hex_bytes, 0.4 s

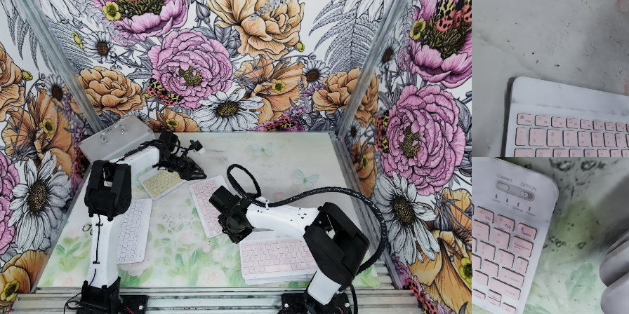R -20 818 369, -18 96 20, 60 27 -75, 40. L -138 812 602, 79 61 2, 35 -43 -83, 40. Camera 877, 0 76 65, 100 0 0

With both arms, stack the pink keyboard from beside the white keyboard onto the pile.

7BF7BB86C7FC82086C9378097A37F380A84082A917
